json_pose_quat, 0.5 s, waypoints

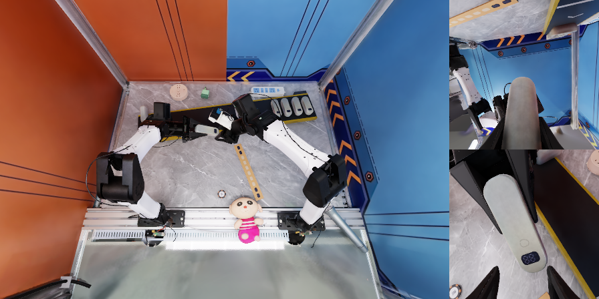R 340 57 177, 10 70 -71, 96 -26 -12, 51. L 350 123 181, 6 -98 -18, 99 3 15, 34. Camera 5 33 853, 36 0 -93, 2 -100 0
{"right": {"position": [0.340, 0.057, 0.177], "rotation": [0.273, -0.749, -0.543, -0.265], "gripper": 0.051}, "left": {"position": [0.350, 0.123, 0.181], "rotation": [0.499, 0.569, 0.515, -0.403], "gripper": 0.034}}

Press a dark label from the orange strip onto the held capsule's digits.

{"right": {"position": [0.346, 0.068, 0.201], "rotation": [0.260, -0.591, -0.677, -0.352], "gripper": 0.052}, "left": {"gripper": 0.015}}
